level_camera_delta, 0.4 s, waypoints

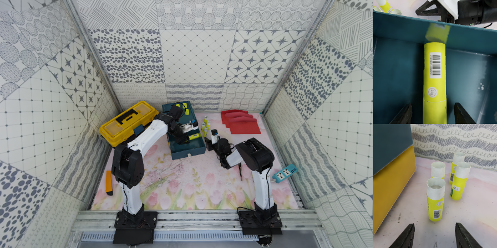R 157 853 581, -37 28 89, 92 0 38, 46. L 1 726 487, 47 87 17, 36 -1 -93, 47. Camera 901, 0 77 63, 100 0 0

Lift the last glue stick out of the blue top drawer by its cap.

R500500500500500500499 L499507498500500501456
